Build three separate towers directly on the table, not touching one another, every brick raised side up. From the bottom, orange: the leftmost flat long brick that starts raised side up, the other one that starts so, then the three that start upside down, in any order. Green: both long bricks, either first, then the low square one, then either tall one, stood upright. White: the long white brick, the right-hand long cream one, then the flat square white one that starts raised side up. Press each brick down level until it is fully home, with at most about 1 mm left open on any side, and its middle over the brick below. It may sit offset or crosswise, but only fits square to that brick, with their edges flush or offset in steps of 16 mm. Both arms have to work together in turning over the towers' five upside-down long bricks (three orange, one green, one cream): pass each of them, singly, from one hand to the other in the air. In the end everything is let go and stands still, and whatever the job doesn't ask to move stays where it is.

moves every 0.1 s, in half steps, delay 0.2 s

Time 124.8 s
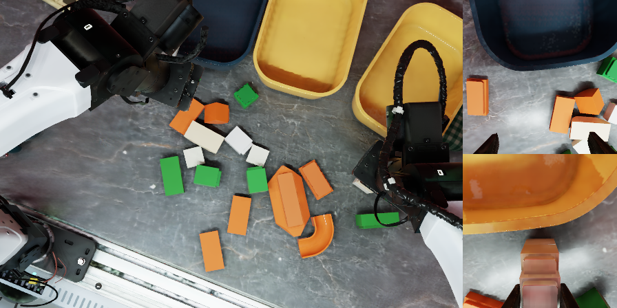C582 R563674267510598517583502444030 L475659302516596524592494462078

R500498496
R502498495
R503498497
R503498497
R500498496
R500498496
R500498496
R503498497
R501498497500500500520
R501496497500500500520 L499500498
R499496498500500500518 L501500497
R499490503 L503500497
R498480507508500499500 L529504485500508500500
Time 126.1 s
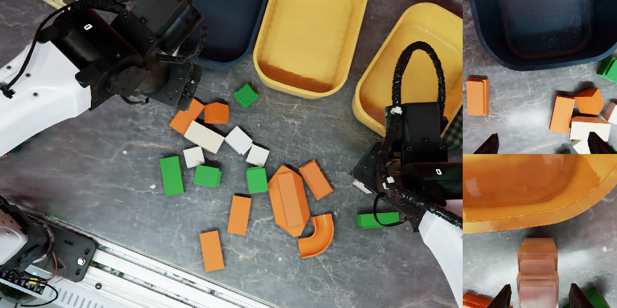C582 R563675266510598516583501444048 L475659302516596524592494462078

R499470509511500500500 L553508471502516499500
R503440514520496501500 L597518446501528497500
R505410519526490501500 L632524431501534497500
R524390546523468500500 L651526424503538497500
R540386572515446501500 L660522425503538497500
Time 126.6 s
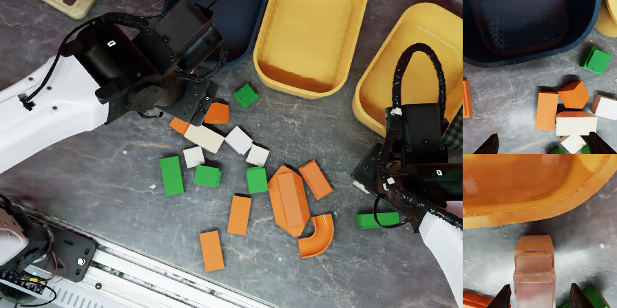C582 R563673265510598516582501443049 L484661295518596521588494452078

R559404606508422499500 L655520424504538494500
R565432614500404496500 L655522424503536497500
R560472608497396493530 L649524420503538497500
R555490601497392493530 L649526418502538499500
R538494578502410495517 L624524427501534502500
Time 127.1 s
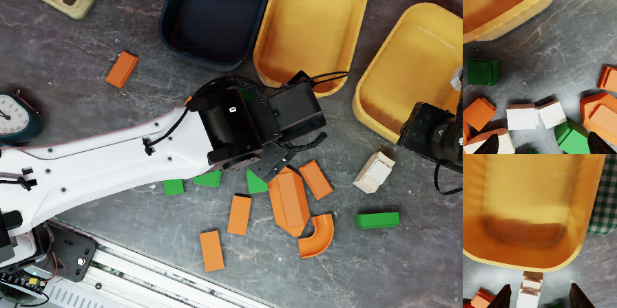C582 R576657282506597524595501470055 L515667278524596514570493429078

R526490563507426495500 L603522438501532502500
R505484536509450496500 L558516461501522504500
R497476525510468498500 L528510479501514504500
R492474518511480500500 L507506489500508504500
R493474520511486502500 L502506493
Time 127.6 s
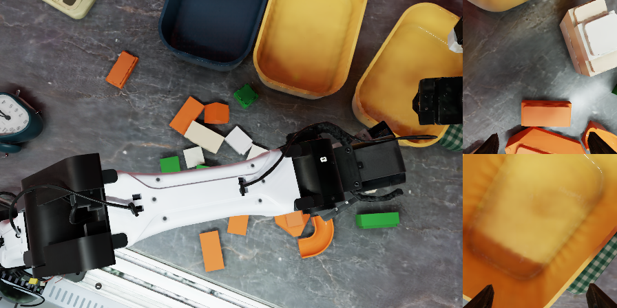C582 R585661294501598521599497511079 L538671266528595511555493417078

R493474520512490504500 L502508493
R493474520512490504500 L502508493
R496476517510494503500 L502508493
R498480511507496502500 L503508492
R498486507507498502500 L502506495
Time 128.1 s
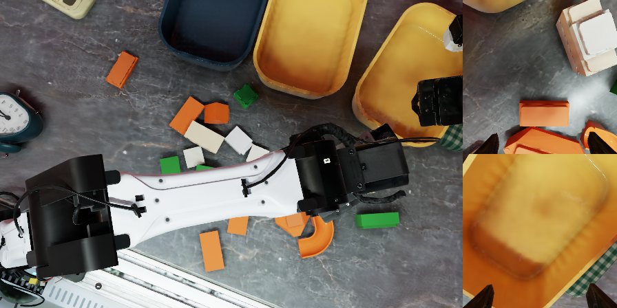C582 R584660295499597523598497517079 L538671266527596510554494416078

R501494502 L502502495
R502496499 L500500496
R502496499
hold
hold
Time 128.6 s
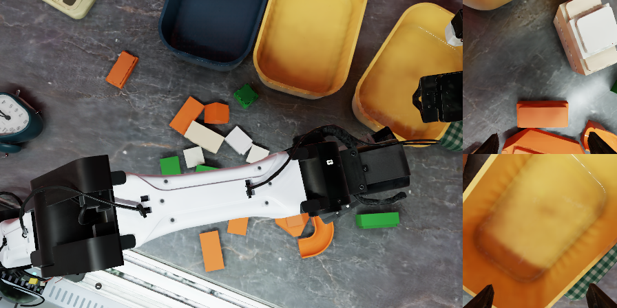C582 R584658297497597525598498519079 L538672265526596510552494415078

R499496498
R499494498
R500494500
hold
hold
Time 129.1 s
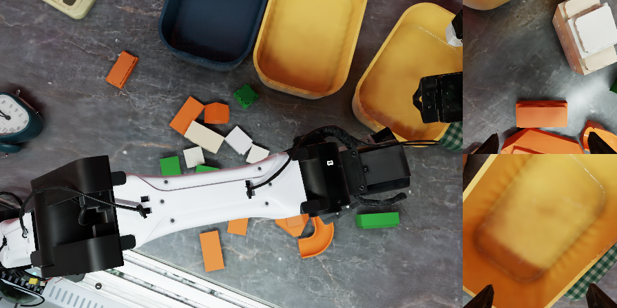C582 R584658296498597526598498519079 L538672265526596509552494415078

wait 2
L502504499
L502512499498500501500
L502534499498500505500
L501558497497502510500
L500570500497502514500
L500570500497502514500
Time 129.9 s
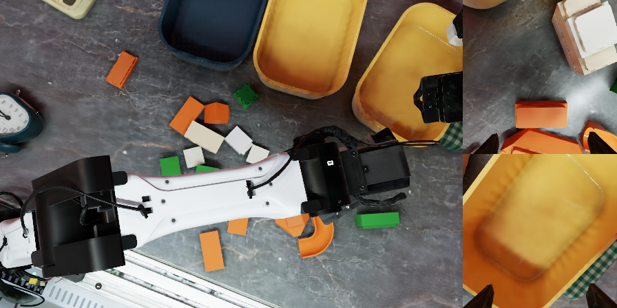C582 R584658296498596526598497519079 L538673265526596509552494415078

L504542500498500507500
L507516502
L510498503
L510496503
L508496503
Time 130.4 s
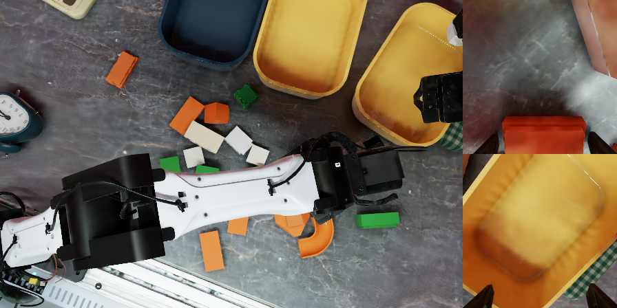C582 R584658296498596526598497519079 L537684264518598507552497415078

L507498502
L507498502
L505500502
hold
hold
L498504501
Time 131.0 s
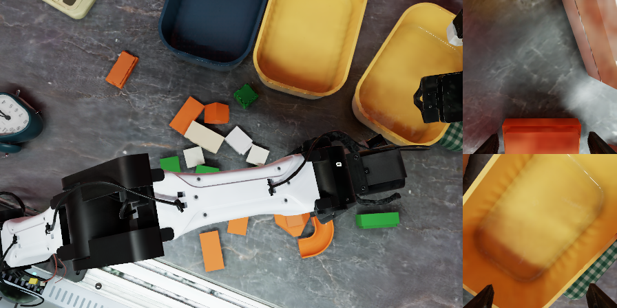C582 R584658296498596526598497519079 L538683264519598507552496415078

L498504501
hold
hold
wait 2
L498500501501500502460
L498500501501500502460
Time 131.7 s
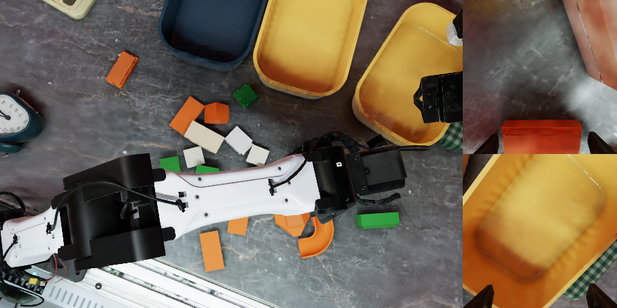C582 R584658296498596526598497519079 L538684264519598507552496415078

L498500501501500502460
L496500500501500502460
L496500500501500502460
hold
hold
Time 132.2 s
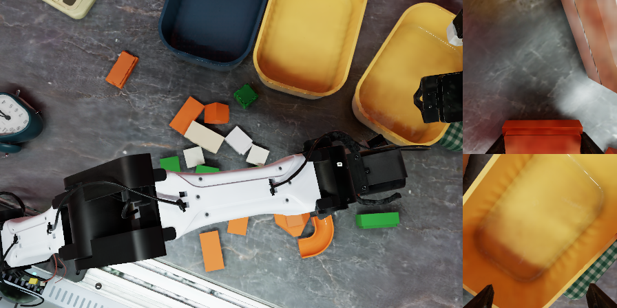C582 R584658296498596526598497519079 L539684264519598507552496415063

L497496499
L497494499
L502482499501500497490
L506472498
L507452497503500490490
L512430498503500484490
L506420500504498481490
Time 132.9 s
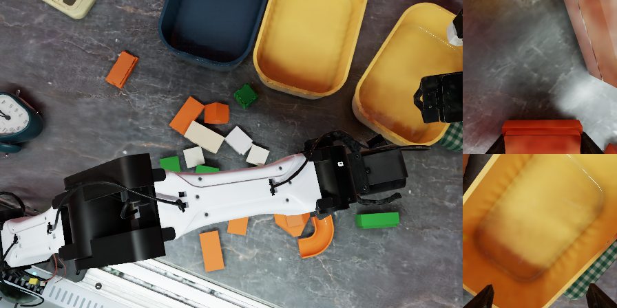C582 R584658296498596526598497519079 L538683264518598507552496415063

L503406503504498481490
L476400516501480487490
L444404528500464494490
L407404548497438499490
L377402566494418502490
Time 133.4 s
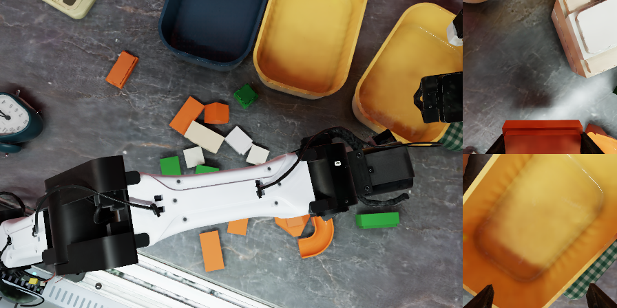C582 R584658296498596526598497519079 L538673264524597508554494416063

L361410580495404504490
L356420582495398504490
L353440575493398505490
L353454570493398505490
L355468568495398504490
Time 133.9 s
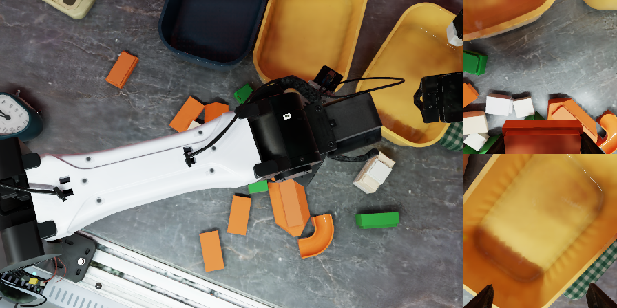C582 R584658296498596526598497519079 L518657276517597515587492452063

L357478567497398503490
L358492567500398500490
L361502568502400499490
L364518569504400500490
L368526569506400500490
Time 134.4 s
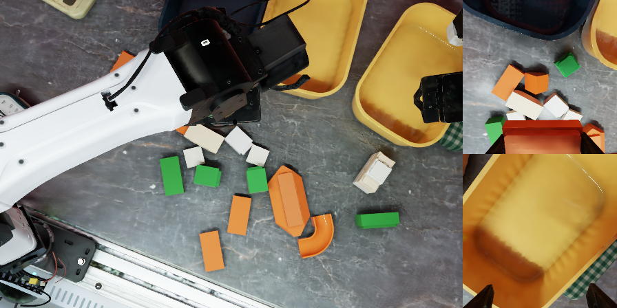C582 R584658296498596526598497519079 L493654291504598518599494513063

L369544571506402500490
L369552573510402498490
L379564569513410499490
L391574567515418499490
L424568548513442499490
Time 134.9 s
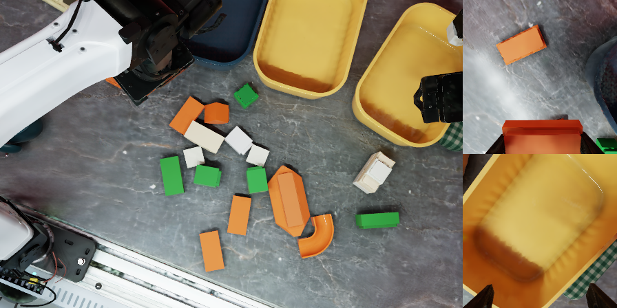C582 R584658296498596526598497519079 L466664305489598514572498569063

L449564534509462501490
L472548517505480502490
L479532508503488501490
L483516500503494501490
L481510496501494504490
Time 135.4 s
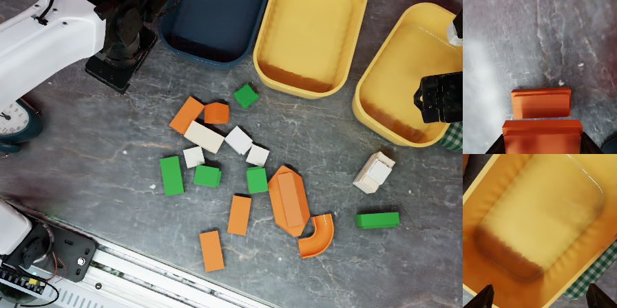C582 R584658296498596526598497519079 L454675312485598514548495587063

L483508494500496504490
L483506494
L483506494
L483506494
L483504496
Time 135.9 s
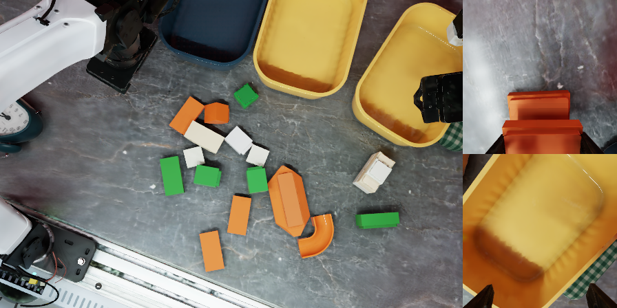C582 R584658296498596526598497519079 L454676313485598515547494588063

L489500500
L494498500
hold
hold
L500496500
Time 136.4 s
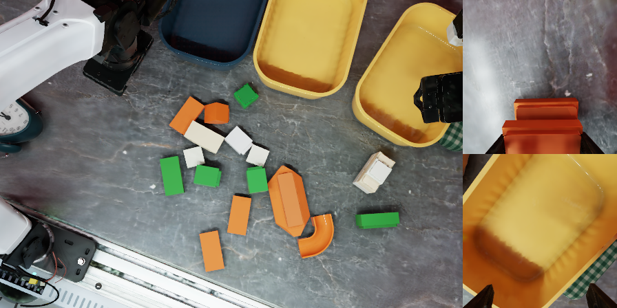C582 R584658296498596526598497519079 L452677312483598514546496589063

L501496502
L501496502
L503496501
L503496501
L503496501
L501496502
L501496502
L500496504
L497498508
L492500514498498501490
L495502515
L497502514
L500510506
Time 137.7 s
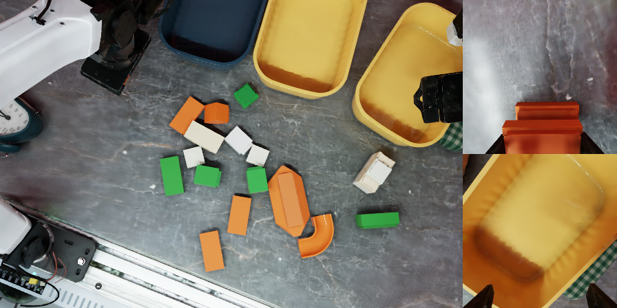C582 R584658296498596526598497519079 L451677313483598514545495589063

L501516502494504502490
L501518502494504502490
L501520502494504502490
L501520502494504502490
L501520502494504502490
L503518501494504502490
L503518501
L503514501
L503506503
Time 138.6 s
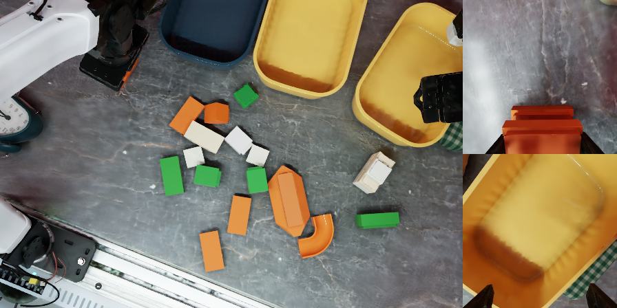C582 R584658296498596526598497519079 L451677314483598514544495589063

L503500503
L503498503
hold
hold
hold
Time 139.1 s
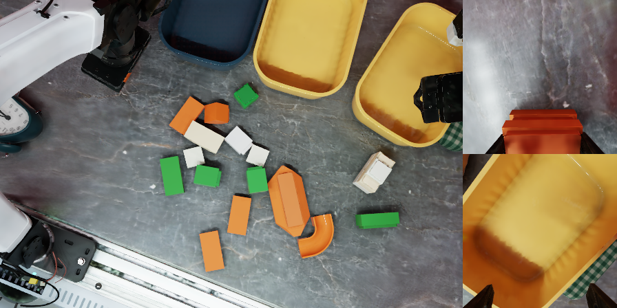C582 R584658296498596526598497519079 L451679314482598512546497589063

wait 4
L500500500
hold
L500502500
L500506500
L500510500
L500514500
L499516496
L497518493
L496522489496498501490
L495528482492498501490
L495530481492500501490
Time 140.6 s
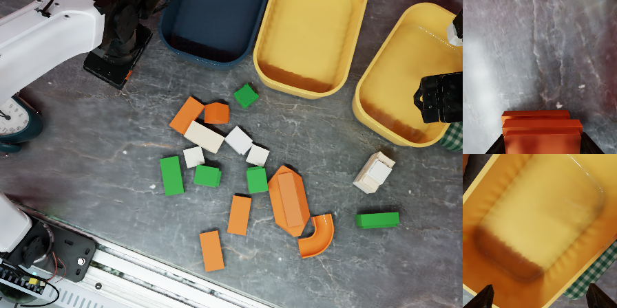C582 R584658296498596526598497519079 L451680316484598514546495589063

L494530479490500502490
L494530479493500503490
L494530479493498505490
L494530479495498504490
L494530479496500506490
L494530479493500505490
L491530478490498502490
L490530480487498501490
L492530479485500499490
L494524483489500500490
L494520485493500503490
L493514488495500504490
L494510489498500505490
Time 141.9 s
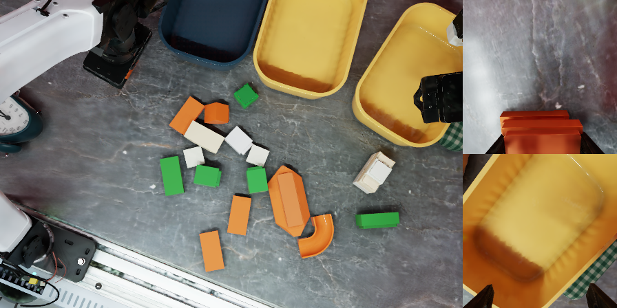C582 R584658296498596526598497519079 L452680316485598514545494589063

L494510489
L493510488
L494510489
L494510489
L494510489
L493510488
L493510488
L492510490
L490510491
L490510491
L492510490
L492510490
L492510490
L493498494
L496486495
L499476498
L501464502
L503466507
L503472507
L502484499
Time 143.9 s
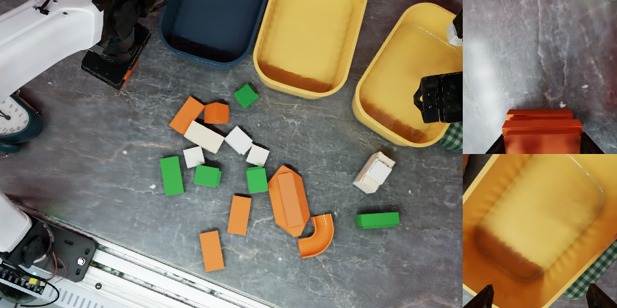C582 R584658296498597526598497519079 L451678315483598512545497589063

L505486496
L510486492
L516488485
L510490488
L503492490
